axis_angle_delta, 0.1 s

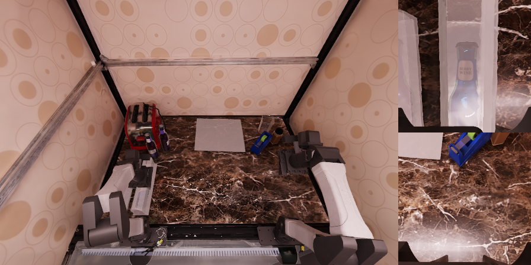R 204 -322 199, 41 1 -91, 3 -100 0, 50. L 209 340 35, 24 -2 -97, 0 -100 2, 56. Camera -125 62 876, 64 -1 -77, -1 -100 0

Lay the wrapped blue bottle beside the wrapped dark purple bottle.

right position: 0.1 0.2 0.0; rotation: -0.17 -0.19 -0.97 0.1; gripper: 5.0
left position: 0.0 -0.1 0.2; rotation: -0.64 -0.68 0.36 0.5; gripper: 5.6
